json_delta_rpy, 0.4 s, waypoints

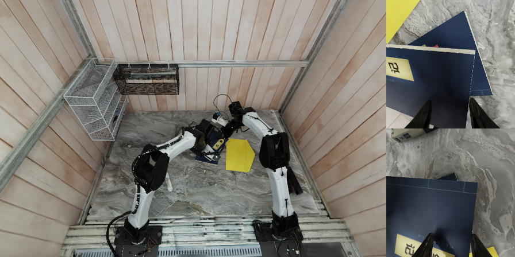R 487 -101 72, 10 52 -85, 79 -56 -25, 47. L 390 1 68, 27 -23 -93, -68 64 -36, 47. Camera -126 63 876, 64 -1 -77, -2 -100 -1

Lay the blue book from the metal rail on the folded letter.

{"right": {"position": {"x": -16.5, "y": 2.0, "z": -35.9}, "rotation": {"roll": 1.4, "pitch": 6.1, "yaw": 1.1}, "grip": 0.50}, "left": {"position": {"x": 2.7, "y": -7.5, "z": -28.3}, "rotation": {"roll": -1.3, "pitch": 0.2, "yaw": -1.5}}}
